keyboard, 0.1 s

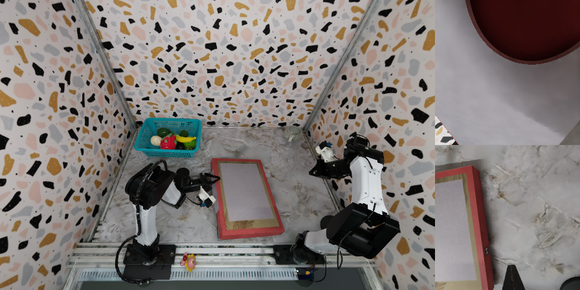R 420 654 410, -30 88 36, 94 33 0, 0. L 17 785 437, 94 16 30, -16 99 -4, 42. Camera 862, 2 76 65, 100 -2 0

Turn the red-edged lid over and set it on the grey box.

L> x42
